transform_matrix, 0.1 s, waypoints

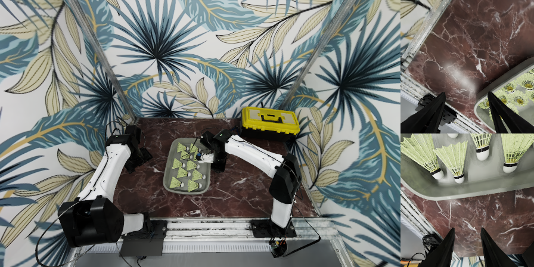R 256 -50 128, -4 -5 -100, 96 -26 -3, 45. L 261 344 159, 12 11 -99, 70 -72 0, 74. Camera -43 58 798, 62 -2 -78, -1 -100 2
right matrix: 0.261 0.964 -0.044 0.256 0.963 -0.264 -0.053 -0.050 -0.062 -0.029 -0.998 0.128; gripper: 0.045
left matrix: 0.705 0.699 0.118 0.261 0.690 -0.715 0.113 0.344 0.164 0.001 -0.987 0.159; gripper: 0.074

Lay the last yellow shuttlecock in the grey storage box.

right matrix: 0.330 0.944 0.000 0.262 0.941 -0.329 0.075 -0.101 0.071 -0.025 -0.997 0.137; gripper: 0.046
left matrix: 0.703 0.700 0.124 0.260 0.690 -0.714 0.117 0.344 0.170 0.003 -0.985 0.158
